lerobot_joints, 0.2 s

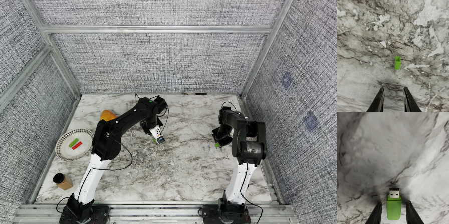R joints -6 115 75 -50 -1 55, 352 -344 13, -2 0 -100, -88 -47 1, 33. L joints -34 140 127 -74 -1 114, 396 30 58, 4 0 -100, -51 86 -2, 24. Camera -138 -56 893, 64 0 -77, 0 -100 0
{"right_j1.pos": -6.5, "right_j2.pos": 115.3, "right_j3.pos": 74.5, "right_j4.pos": -50.1, "right_j5.pos": -0.9, "right_j6.pos": 54.9, "right_grip.pos": 36, "left_j1.pos": -34.1, "left_j2.pos": 140.5, "left_j3.pos": 127.0, "left_j4.pos": -73.9, "left_j5.pos": -0.9, "left_j6.pos": 113.7, "left_grip.pos": 26}

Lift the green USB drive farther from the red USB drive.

{"right_j1.pos": -6.4, "right_j2.pos": 115.3, "right_j3.pos": 74.0, "right_j4.pos": -49.5, "right_j5.pos": -1.2, "right_j6.pos": 54.7, "right_grip.pos": 36, "left_j1.pos": -34.2, "left_j2.pos": 140.4, "left_j3.pos": 127.4, "left_j4.pos": -77.1, "left_j5.pos": 0.4, "left_j6.pos": 114.8, "left_grip.pos": 26}
